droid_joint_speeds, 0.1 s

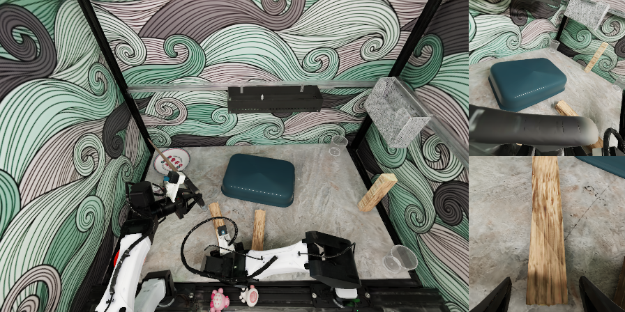R joints 83 112 69 -26 38 58, 144 96 55, 66 21 -72, 31 -95 -1, 72. L joints 7 51 38 -16 58 8, 264 191 248, 56 -79 -25, -74 -61 28, 27. Camera -141 35 897, 67 3 -74, 1 -100 -3

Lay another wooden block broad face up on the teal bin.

[0.00, 0.11, -0.04, 0.13, 0.00, -0.01, 0.22, 0.00, 0.00, 0.00, 0.00, 0.00, 0.00, 1.00]
